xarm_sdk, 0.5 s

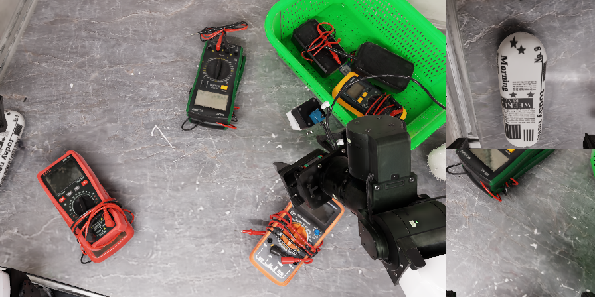R 347 -77 154, 44 48 -76, 73 -68 -1, 79. L 279 482 107, -3 0 -100, 4 -100 0, 78. Camera 153 3 750, 28 7 -96, 25 -97 0
right.set_servo_cartesian([346.7, -77.2, 154.2, -179.5, -40.8, 46.8])
right.set_gripper_position(758)
left.set_servo_cartesian([279.5, 481.8, 106.6, 179.8, 2.0, 2.5])
left.set_gripper_position(751)

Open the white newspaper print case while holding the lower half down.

right.set_servo_cartesian([346.9, -77.3, 154.1, -179.7, -40.8, 46.8])
right.set_gripper_position(752)
left.set_servo_cartesian([286.7, 481.5, 55.2, 180.1, 0.7, 2.0])
left.set_gripper_position(744)
